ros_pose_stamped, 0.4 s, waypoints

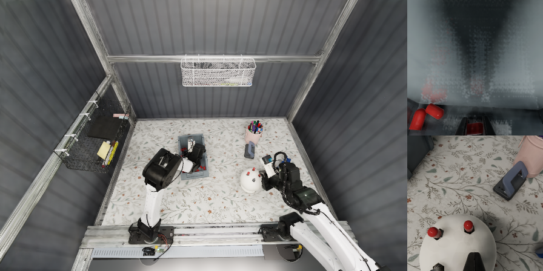R 230 -218 149, 71 31 -63, 42 -90 3, 0. L 470 135 15, 84 16 -51, 18 -98 -1, 18. Camera -139 62 887, 64 0 -77, -2 -100 -1
right_pose: {position: {x: 0.2297, y: -0.2179, z: 0.1493}, orientation: {x: -0.879, y: -0.204, z: -0.424, w: 0.079}}
right_gripper: {position: 0.0000}
left_pose: {position: {x: 0.4699, y: 0.1345, z: 0.0154}, orientation: {x: -0.866, y: -0.074, z: -0.492, w: 0.048}}
left_gripper: {position: 0.0177}

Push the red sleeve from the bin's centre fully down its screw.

right_pose: {position: {x: 0.2310, y: -0.2173, z: 0.1505}, orientation: {x: -0.882, y: -0.211, z: -0.415, w: 0.078}}
left_pose: {position: {x: 0.4700, y: 0.1345, z: 0.0155}, orientation: {x: -0.866, y: -0.075, z: -0.492, w: 0.048}}
left_gripper: {position: 0.0133}
